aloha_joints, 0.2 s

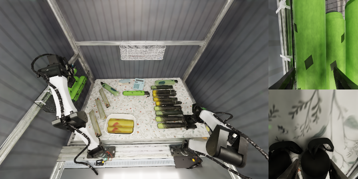R joints -25 77 39 -54 -4 66, 173 -367 27, 0 9 -100, -100 1 0, 50. L joints 24 112 143 -81 -20 42, 385 542 360, 40 57 -72, -3 -77 -63, 63. Camera -53 57 795, 63 -1 -77, -2 -100 -1
[0.419, 1.963, 2.497, -1.411, -0.358, 0.727, 0.70, -0.438, 1.336, 0.685, -0.939, -0.076, 1.156, 0.55]

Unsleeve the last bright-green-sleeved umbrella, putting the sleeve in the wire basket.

[0.420, 1.968, 2.520, -1.409, -0.350, 0.735, 0.70, -0.430, 1.340, 0.680, -0.935, -0.052, 1.164, 0.55]
